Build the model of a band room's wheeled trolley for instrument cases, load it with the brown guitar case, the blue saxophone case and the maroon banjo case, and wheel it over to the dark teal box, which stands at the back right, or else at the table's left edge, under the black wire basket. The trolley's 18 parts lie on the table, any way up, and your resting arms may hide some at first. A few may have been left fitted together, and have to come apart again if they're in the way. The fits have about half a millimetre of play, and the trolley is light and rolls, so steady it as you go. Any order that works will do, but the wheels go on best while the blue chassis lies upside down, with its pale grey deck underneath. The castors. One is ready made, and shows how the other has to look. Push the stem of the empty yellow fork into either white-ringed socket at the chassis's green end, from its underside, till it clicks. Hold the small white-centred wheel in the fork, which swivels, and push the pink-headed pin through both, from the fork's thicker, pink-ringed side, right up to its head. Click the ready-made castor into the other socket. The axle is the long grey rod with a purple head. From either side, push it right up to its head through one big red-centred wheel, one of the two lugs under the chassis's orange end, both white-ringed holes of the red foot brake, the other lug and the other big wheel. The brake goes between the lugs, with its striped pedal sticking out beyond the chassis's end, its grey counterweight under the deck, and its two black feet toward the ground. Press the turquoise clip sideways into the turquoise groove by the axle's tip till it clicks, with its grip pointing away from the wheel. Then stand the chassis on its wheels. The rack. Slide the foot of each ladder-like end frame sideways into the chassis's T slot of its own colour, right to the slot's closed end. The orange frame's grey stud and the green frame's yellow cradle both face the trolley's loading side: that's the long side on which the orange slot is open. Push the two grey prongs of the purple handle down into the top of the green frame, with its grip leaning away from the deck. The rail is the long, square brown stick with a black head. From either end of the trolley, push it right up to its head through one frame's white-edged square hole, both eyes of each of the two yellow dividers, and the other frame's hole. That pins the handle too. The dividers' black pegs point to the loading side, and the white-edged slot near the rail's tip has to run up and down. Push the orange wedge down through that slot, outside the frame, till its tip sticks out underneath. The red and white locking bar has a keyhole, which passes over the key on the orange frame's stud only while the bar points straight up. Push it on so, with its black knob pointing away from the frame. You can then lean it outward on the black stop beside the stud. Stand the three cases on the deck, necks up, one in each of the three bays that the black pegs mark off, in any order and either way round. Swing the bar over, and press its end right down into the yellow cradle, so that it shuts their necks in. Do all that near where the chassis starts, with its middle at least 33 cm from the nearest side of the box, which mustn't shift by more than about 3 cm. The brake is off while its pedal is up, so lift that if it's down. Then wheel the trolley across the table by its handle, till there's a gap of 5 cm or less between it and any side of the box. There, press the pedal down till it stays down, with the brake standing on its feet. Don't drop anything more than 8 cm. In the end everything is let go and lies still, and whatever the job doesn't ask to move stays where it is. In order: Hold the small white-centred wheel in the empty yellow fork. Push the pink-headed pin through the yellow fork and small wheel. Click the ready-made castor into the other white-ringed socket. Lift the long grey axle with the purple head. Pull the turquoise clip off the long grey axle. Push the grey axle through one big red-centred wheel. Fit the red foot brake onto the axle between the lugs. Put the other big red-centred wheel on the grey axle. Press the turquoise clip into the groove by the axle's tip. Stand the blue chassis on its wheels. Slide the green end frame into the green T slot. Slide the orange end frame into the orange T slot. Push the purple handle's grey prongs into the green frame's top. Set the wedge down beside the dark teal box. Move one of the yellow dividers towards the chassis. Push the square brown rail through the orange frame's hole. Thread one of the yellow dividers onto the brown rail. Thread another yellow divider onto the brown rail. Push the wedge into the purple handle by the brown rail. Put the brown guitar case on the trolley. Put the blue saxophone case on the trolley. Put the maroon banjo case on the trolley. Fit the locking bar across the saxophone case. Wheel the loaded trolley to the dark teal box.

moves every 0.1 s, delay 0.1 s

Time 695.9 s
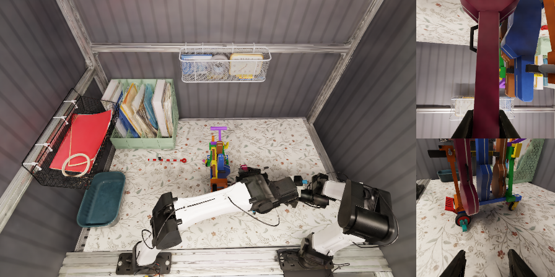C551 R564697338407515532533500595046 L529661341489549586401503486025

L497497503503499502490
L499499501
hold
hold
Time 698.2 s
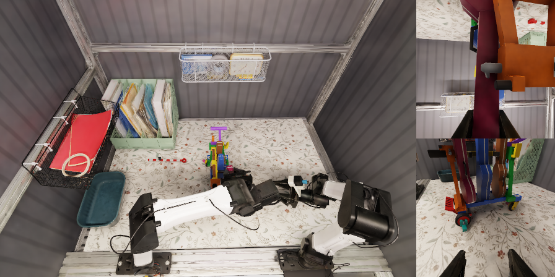C551 R564697338407515532533500595046 L515662340487546588401501485025

L492498502
L493500502
L492502502
L491502502
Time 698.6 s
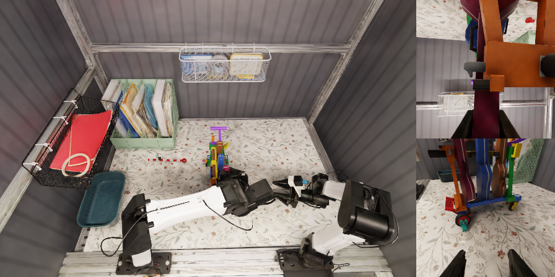C551 R564697338407515532533500595046 L512662341487545588401501485025

L492501501
L493502501
L495501501500499498490
L497500501
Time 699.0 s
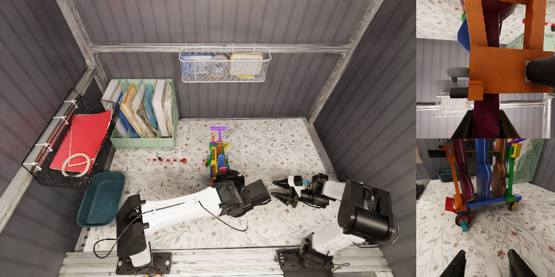C551 R564697338407515532533500595046 L510663340487545588401501485025

hold
hold
hold
hold
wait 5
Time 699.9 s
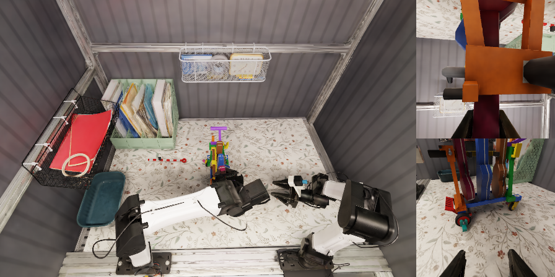C551 R564697338407515532533500595046 L509663341486545588401502484025

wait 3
L502502501
L504503502500502499490
L503506502
L502509501500502501490
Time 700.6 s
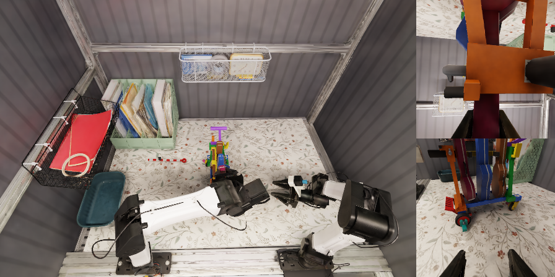C551 R564697338407515532533500595046 L509663341487545588401504484025

L501508501
L502508501
L502508501
L501508500
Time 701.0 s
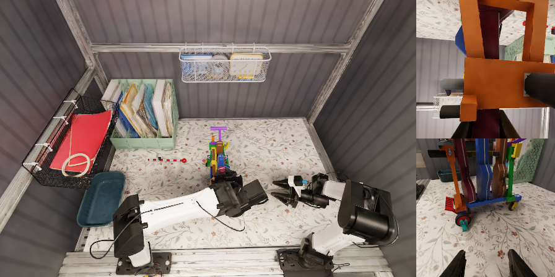C551 R564697338407515532533500595046 L509666341487545589401503484025

L501508499
L501507499
L502507500
L502506500499501503490
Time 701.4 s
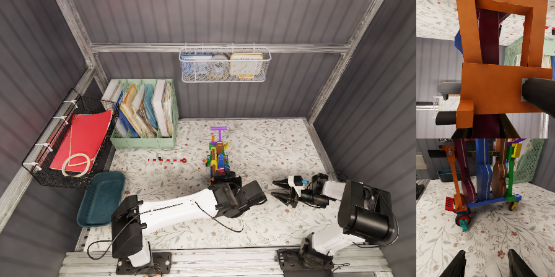C551 R564697338407515532533500595046 L508666341488544589401504484025

L502506500499501503490
L502507500499501503490
L502507500499501503490
L502507500
L502506500
L502506500
